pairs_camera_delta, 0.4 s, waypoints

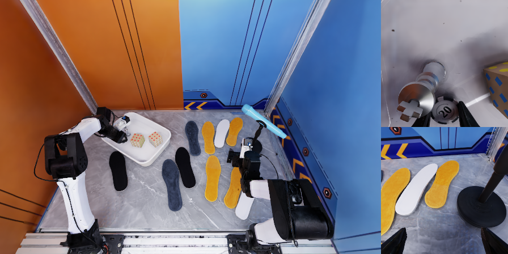R 252 124 824, 8 -42 90, 100 7 -6, 92. L -390 68 945, 20 37 91, 85 39 -35, 37. Camera 788, -1 -65 -76

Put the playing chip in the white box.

R: position x=+0 y=+0 z=+0 | L: position x=+1 y=-1 z=+0 rotation rx=+0.3 ry=+0.2 rz=+0.0 grip=+15
